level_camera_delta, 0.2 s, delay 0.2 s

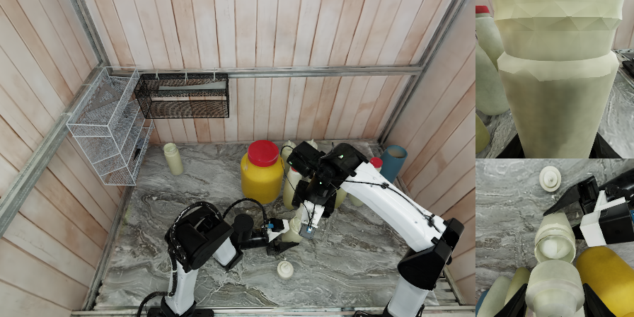R 178 669 384, -9 99 10, -93 -12 34, 55. L 154 812 375, 98 11 14, 13 10 -99, 57. Camera 911, -2 75 66, 100 3 0

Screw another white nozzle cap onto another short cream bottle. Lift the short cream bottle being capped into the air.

R494508485500500501459 L500500500500500500459
